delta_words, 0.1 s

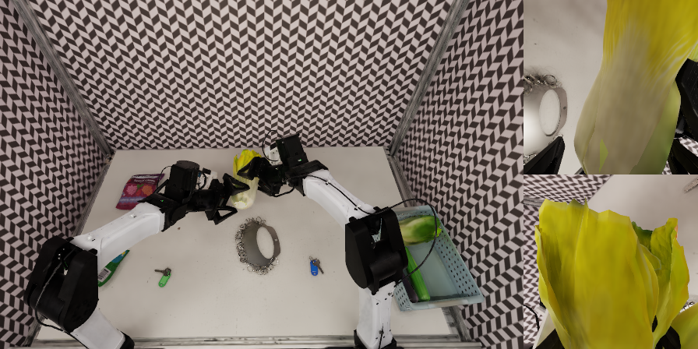R -46 698 557, -77 56 32, 58 81 -3, 66. L -72 703 487, 81 47 35, 42 -88 23, 93. Camera 883, -1 77 64, 100 1 0

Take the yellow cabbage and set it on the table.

R right 0 close 13 L right 3 up 1 away 6 tipaway 1 ccw 1
